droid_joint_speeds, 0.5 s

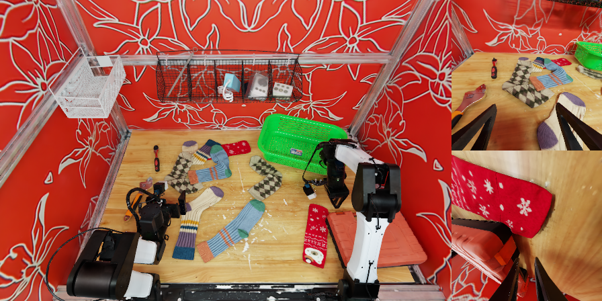R joints -1 125 95 -84 12 -87, 315 -351 39, -40 -18 -90, 91 -10 -39, 22. L joints -4 81 5 61 2 -3, 331 275 90, 96 -10 -25, -9 -99 7, 92. Camera -133 65 875, 65 1 -76, 0 -100 -1

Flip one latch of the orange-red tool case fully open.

[-0.01, -0.16, -0.12, -0.04, 0.00, -0.01, 0.78, 0.00, 0.00, 0.00, 0.00, 0.00, 0.00, 0.00]
